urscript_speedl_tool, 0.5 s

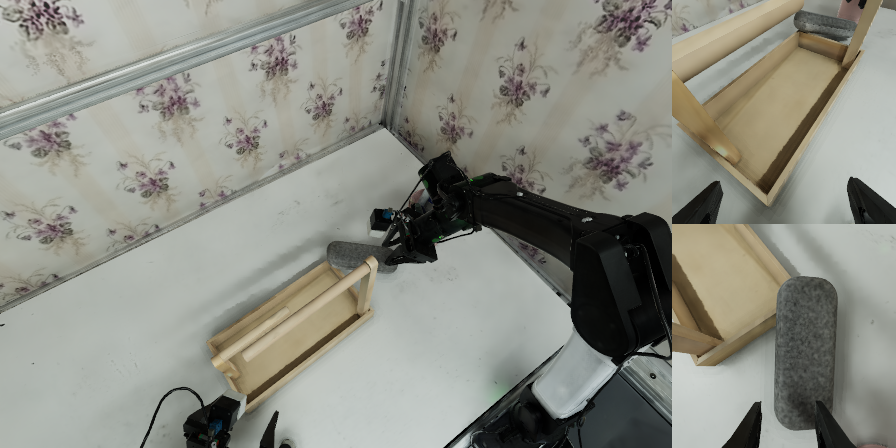R 110 669 351, -62 78 -6, -5 4 100, 39. L -145 669 57, 26 51 82, 95 0 -30, 92. Camera 758, 0 85 53, 100 0 0

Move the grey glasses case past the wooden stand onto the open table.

speedl(in_tool([0.032, 0.017, 0.025, -0.06, -0.07, 0.07]), a=5) # right
rq_move(20) # right
speedl(in_tool([0.000, 0.000, 0.000, 0.00, 0.00, 0.00]), a=5) # left
rq_move(14) # left
